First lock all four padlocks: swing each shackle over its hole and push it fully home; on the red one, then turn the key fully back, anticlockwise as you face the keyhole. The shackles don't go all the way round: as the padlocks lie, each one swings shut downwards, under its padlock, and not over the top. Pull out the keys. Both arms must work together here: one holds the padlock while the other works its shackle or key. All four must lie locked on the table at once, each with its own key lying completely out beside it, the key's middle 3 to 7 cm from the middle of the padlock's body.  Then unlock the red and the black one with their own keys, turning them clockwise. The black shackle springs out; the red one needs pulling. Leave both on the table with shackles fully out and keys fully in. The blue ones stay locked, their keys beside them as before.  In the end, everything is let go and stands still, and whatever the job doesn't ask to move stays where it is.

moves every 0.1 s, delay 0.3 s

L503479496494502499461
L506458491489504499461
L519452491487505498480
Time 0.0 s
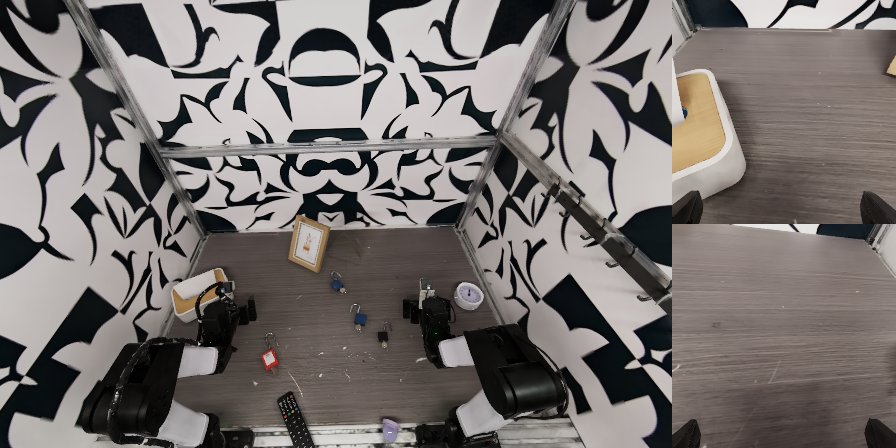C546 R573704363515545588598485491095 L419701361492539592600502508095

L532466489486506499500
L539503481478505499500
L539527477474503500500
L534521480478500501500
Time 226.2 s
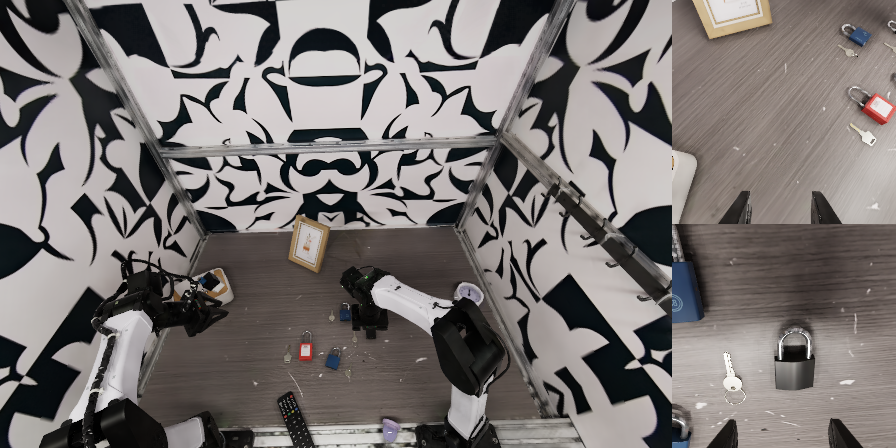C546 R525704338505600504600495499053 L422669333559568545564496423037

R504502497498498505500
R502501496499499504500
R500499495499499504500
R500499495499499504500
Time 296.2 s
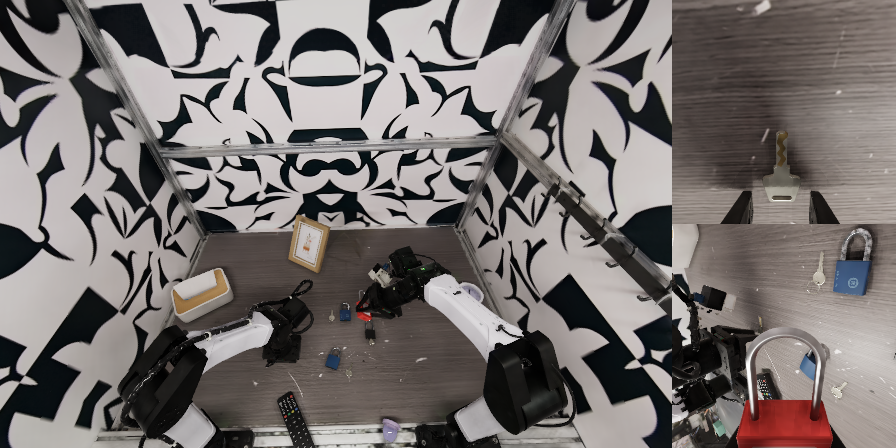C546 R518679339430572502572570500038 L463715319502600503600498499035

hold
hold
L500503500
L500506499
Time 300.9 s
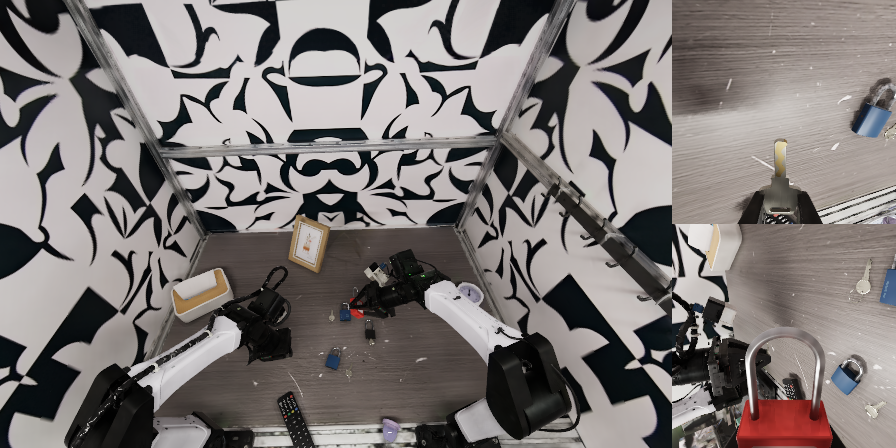C546 R512677340418557504557582501038 L466697316538593503592462504021

R481489497499498519490 L533459495503502466500
R481489497499498519490 L533458496503501466500
R481488498500498519490 L533456496503501465500
R482488497500498518490 L533454496504501465500
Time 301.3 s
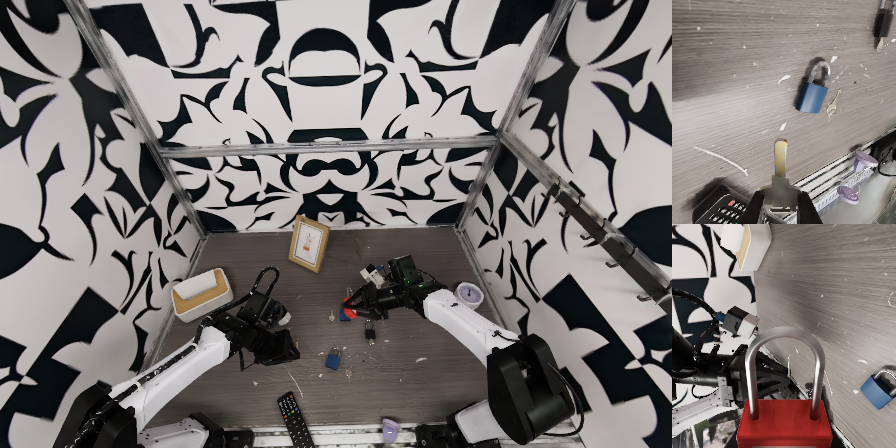C546 R506675339410542504542591499038 L473690312563578502578437504021

R483488498500498518490 L533452496505502464500
R483488498501498518490 L533450497505502464500
R483491498501498518490 L533448497506503464500
R484494496500498517490 L532445496507503463500
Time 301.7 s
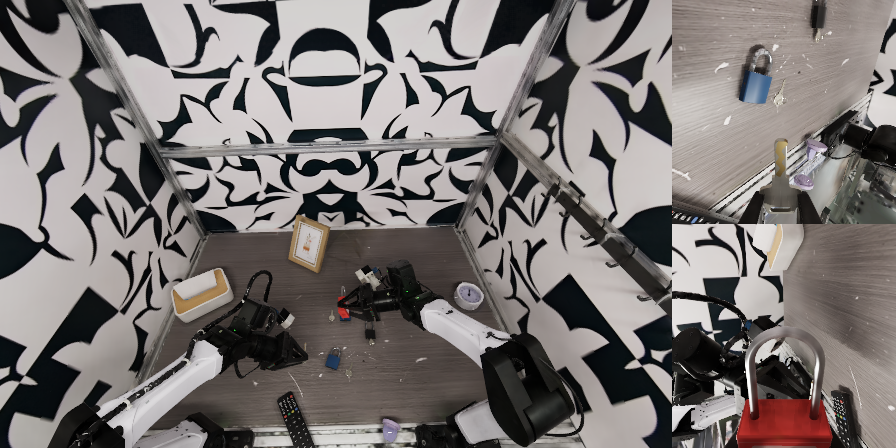C546 R501673339404528504528596499038 L478684310581559504558419508021

R485494495500498517490 L531442496508503463500
R489493492501499515490 L530440498509503463500
R492493491502499513490 L527438500510503465500
R496494491502500510490 L522442501511503470500
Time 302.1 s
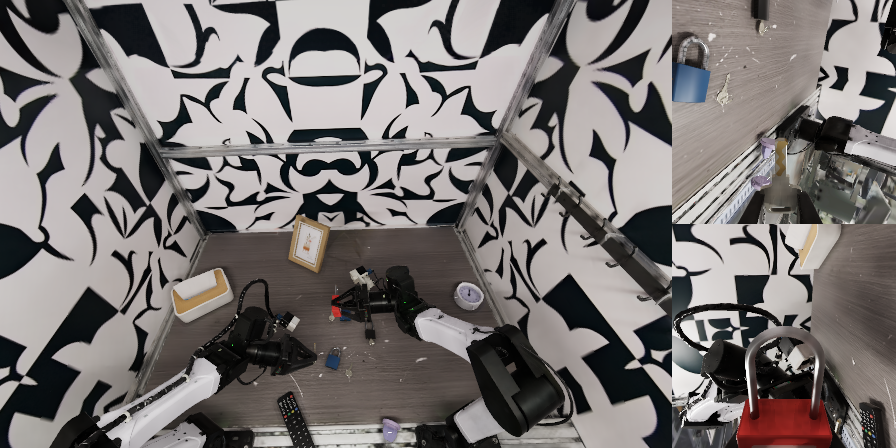C546 R497671339401514503514599499038 L484680308592539505538408512021

R498497493501501507490 L516447505512502475500
R499501494500501504490 L512451508512502479500
R500505495 L508457509512502483500
R500507496 L506463507511503486500
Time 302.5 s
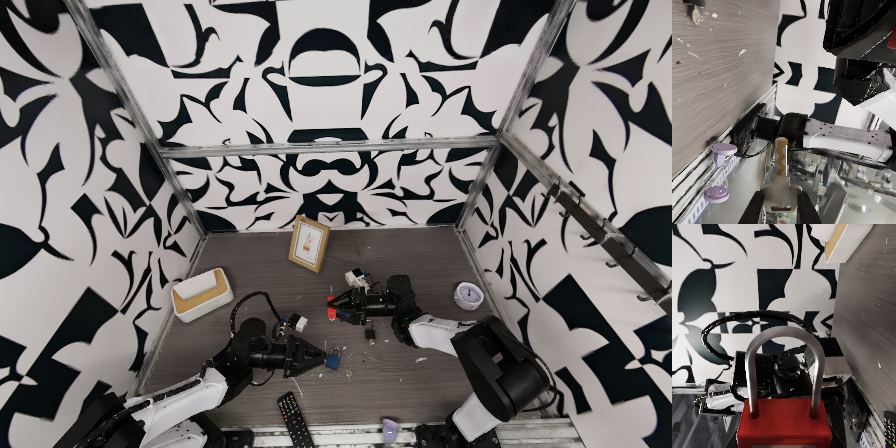C546 R494668336400503502503600500038 L490674308598517506516402514021

R500508497 L505465504511503488500
R500508496 L504467504511503490500
R501508496 L503468507511503491500
R501508496 L503470509512503492500
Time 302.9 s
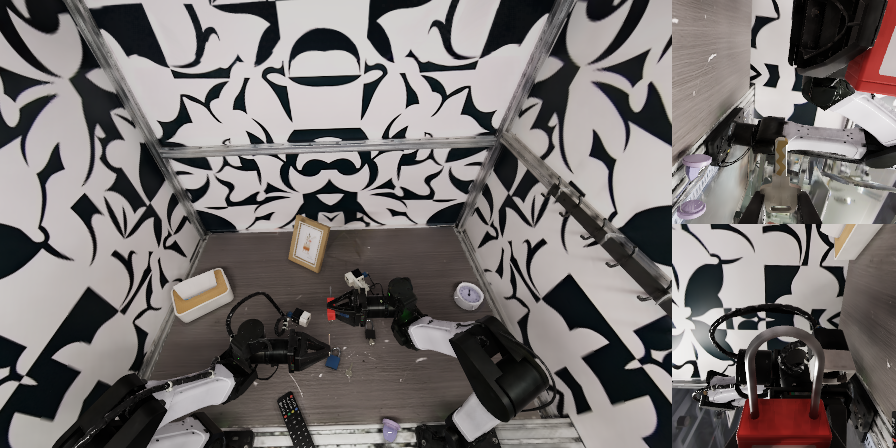C546 R493667335400501500501600501038 L492670311600506507505401513021

R501506497 L503471508511503492500
R501505498 L503472505511503493500
R501504499 L502472502511503493500
R501504499 L502472502512502493500
